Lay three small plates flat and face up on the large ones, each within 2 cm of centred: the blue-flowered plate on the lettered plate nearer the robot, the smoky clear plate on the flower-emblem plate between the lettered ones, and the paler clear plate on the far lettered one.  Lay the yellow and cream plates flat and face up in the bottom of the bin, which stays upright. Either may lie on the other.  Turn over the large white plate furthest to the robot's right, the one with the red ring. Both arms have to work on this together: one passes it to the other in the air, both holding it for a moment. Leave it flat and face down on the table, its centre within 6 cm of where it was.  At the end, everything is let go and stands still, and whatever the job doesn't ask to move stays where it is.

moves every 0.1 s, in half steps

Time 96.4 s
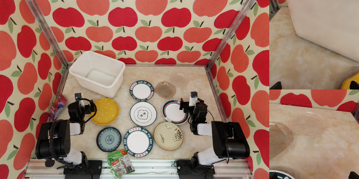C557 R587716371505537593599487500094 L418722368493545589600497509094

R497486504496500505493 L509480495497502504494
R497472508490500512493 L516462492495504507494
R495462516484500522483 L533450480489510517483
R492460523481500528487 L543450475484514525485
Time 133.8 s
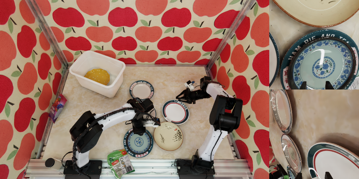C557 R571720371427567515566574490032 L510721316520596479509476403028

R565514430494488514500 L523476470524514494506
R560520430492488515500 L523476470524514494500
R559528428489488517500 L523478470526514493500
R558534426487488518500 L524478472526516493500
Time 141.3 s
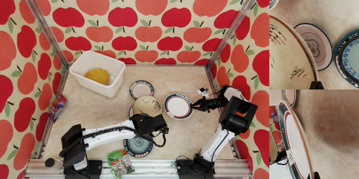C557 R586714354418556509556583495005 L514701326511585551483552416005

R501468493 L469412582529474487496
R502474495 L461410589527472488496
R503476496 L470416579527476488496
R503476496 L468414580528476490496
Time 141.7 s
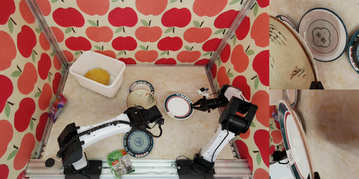C557 R586713354417556508555583494005 L507697334506584554492554416005

R501478497 L463414580529476491496
R499484498 L456410589529474491496
R500492500 L465416580529478491496
L461414580530476493496
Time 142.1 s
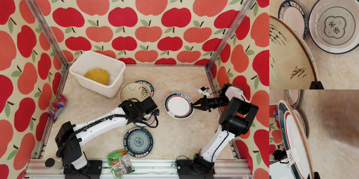C557 R586710354417556508556583494005 L500693342501583556500556417005

L459414581530476493496
L450412590530474493496
L461420580530478493496
L456422580529478496496
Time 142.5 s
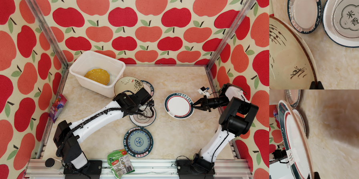C557 R585710354417556508556583494004 L493689350496582557509558419005

L454422581530478498496
L447418589530476498496
L458426579529478496496
L454432581529476498496
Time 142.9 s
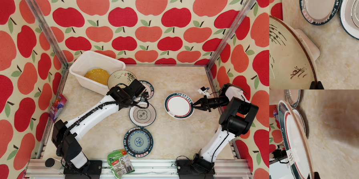C557 R586710354417556508556583494004 L485684358491580560516560422005

L454440583525476500496
L447438592525474500496
L457448581525478500496
L454456581523478501496
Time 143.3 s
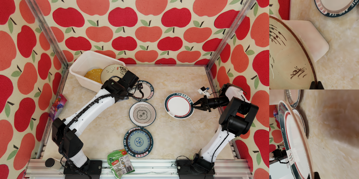C557 R586710354417556508556583494004 L478681365486579560524562425005

L454458583522478502496
L447456596523476501496
L455456582523478501496
L452462580521478500496
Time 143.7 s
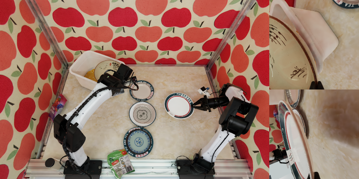C557 R586710354417556508556583494004 L470680373480578559530562428005

L454468583518478500496
L446474594518476500496
L436482597515474499496
L433488592513474500496
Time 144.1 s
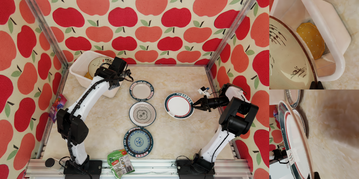C557 R586710354417556508556583495004 L461681383474579556538562431005

L438488592512476498496
L441490590512478498496
L446490585514480497496
L450490576513482500496
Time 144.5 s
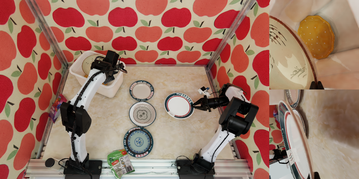C557 R586710354418556508556583495004 L452684393469580551546560434005

L458490565513484500496
L475482552514488501496
L480482547516490501496
L479480545516490501496
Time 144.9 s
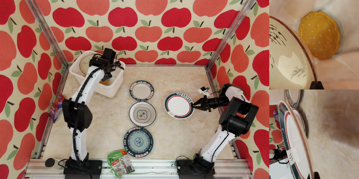C557 R586710354418556508556583495004 L447687397467582548550558435005

L476482549516488501496
L474482550516488501496
L475484547516488501496
L478484543516488501496
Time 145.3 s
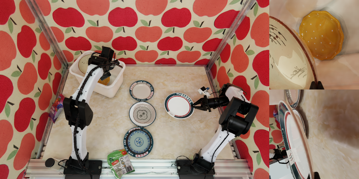C557 R586710354418556508556583495004 L444688400467582546552557436005

L479482543516488501496
L478480543516488501496
L480480540517490502496
L485478535517490502496
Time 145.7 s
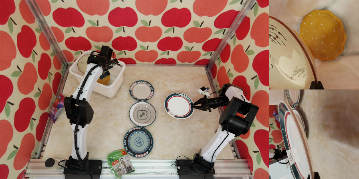C557 R586710354418556508556583495004 L443688402467583545553556437005

L487478532517492502496
L490478532517492502496
L490476532519492501496
L488476533520492503496
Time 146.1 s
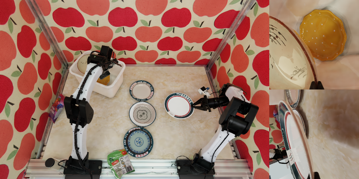C557 R586710354418556508556583495004 L443688402467583545553556437005

L489478531517492502496
L490480528515494503496
L490484519512494505496
L491492509506496503496
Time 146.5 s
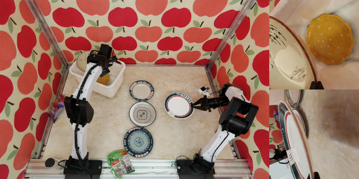C557 R586711354417556508556583495004 L442686405466580550555560442005

L495496503
hold
hold
hold
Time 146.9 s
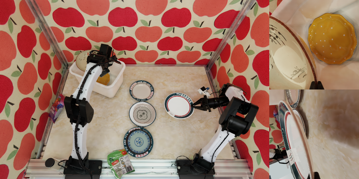C557 R586711354417556508556583495004 L441686406464579550555561443005

hold
R496498502506498499496 L502518499497498499496
R492494506511494499496 L504534500
R486490512521490498496 L508562503494492494496
R480484517532488497496 L511588503491488491496
R475478522541484496496 L514604504489486488496
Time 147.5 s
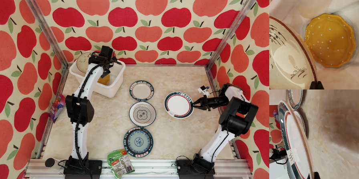C557 R585711356417555511556583502004 L441692407463580548559560446005

R467472524547482495496 L514612504488486486496
R473472517541484496496 L513592500488490486496
R470468516543484495496 L512590498490492485496
R471466518546484496496 L512590498492492484496
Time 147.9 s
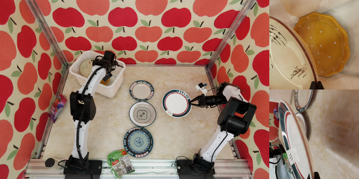C557 R582709359417554514556581520004 L442705409463583543564556448005

R473470514540486495496 L511578494493494486496
R470466516545484495496 L510590497491494487496
R467464520549484494496 L509600495489494488496
R472468515541486496496 L511580494490498489496
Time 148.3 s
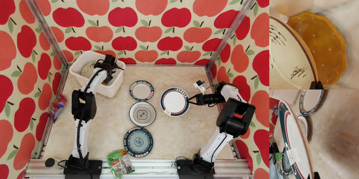C557 R579707361417553517555575537004 L442716410464584541569553450005

R471466518544486497496 L509578491490498489496
R470466520548484497496 L509572491490500489496
R465462523554482496496 L509554491493500490496
R459458526558480494496 L509544486492500493496
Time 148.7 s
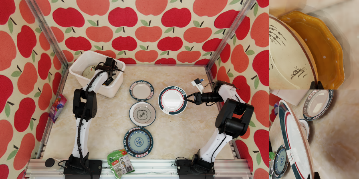C557 R575705364416550521552566553004 L442723411466585540570551451005

R460454528561480495496 L509532482490502494496
R460454528562480497496 L509526482491502496496
R462454527562480497496 L508526480491502496496
R462456527563480496496 L508526480491502496496
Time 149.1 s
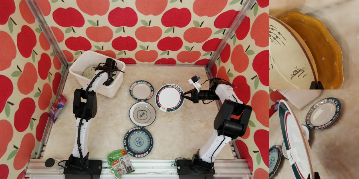C557 R571702368415547524548553570004 L442723411466585540571551451005

R462454527563480496496 L507524483491502496496
R462452527563480496496 L507512487494502497496
R463450529564480498496 L505504493
R462450527566478497496 L502502495
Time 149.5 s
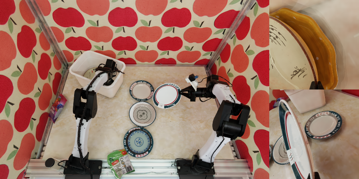C557 R566699372413542527542533584004 L443726410468587538572548450005

R462448527566478497496 L501502493
R463450524563480496496 L501502493
R469452519551484498496 L501502493
R474454516547486500496 L502502495
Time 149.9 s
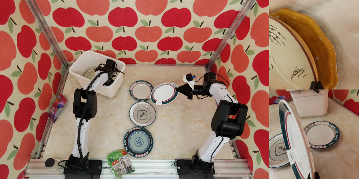C557 R562696376411537527534513593004 L443726409468587538572548450005

R475454513543488500496 L502502495
R475456513542488498496 L501502493
R476458510540490499496 L499502494
R477458508538490498496 L499502494
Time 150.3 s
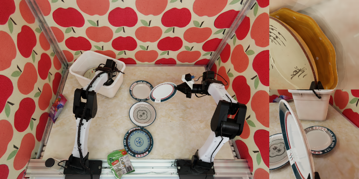C557 R559695378410534528530499595004 L443726409468587538572548450005

R478458509538490498496 L499502494
R477456508538490498496 L500502496
R480458506531490499496 L500502496
R485462501525492500496 L500502496
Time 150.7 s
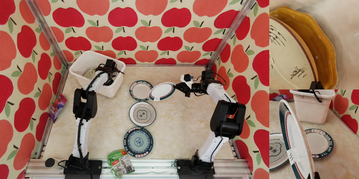C557 R558694379410532528527491596004 L443726409467587537571548449005

R488464499521494500496
R489464501518496500496
R489466501516496501496
R489466501516496501496
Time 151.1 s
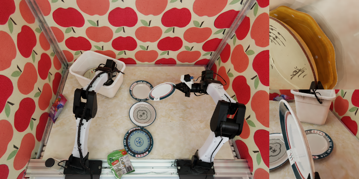C557 R557693379409531528526489596004 L443726409467587537571548449005

R491466500516498501496
R494472501513498500496
R496482502509500500496
hold
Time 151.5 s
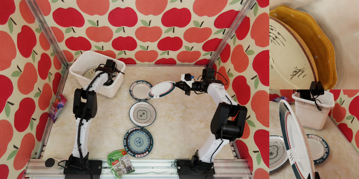C557 R556688379409529529524481595004 L443726409467587536571548449005

R501510502
R502512499
R501512497494502501496
R501512497494500501496
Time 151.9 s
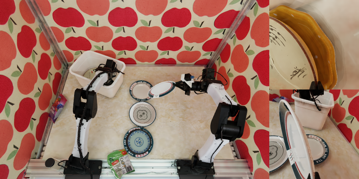C557 R556688379409529529525480595004 L443726409467587537571548449005

R502508499
R500506500
R501506502
R501504502
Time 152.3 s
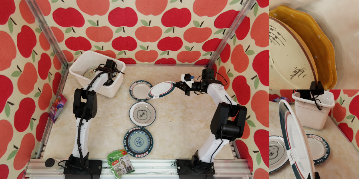C557 R556688379409529529525482595004 L443726409467587537571548449004

R501504502
R501504502
R502504504
R502502504
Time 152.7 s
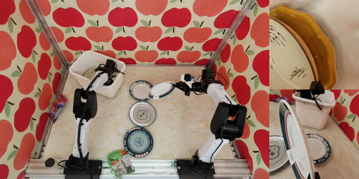C557 R556689379409529529525483595004 L443726409467587537571548449004

R502500504
hold
hold
hold
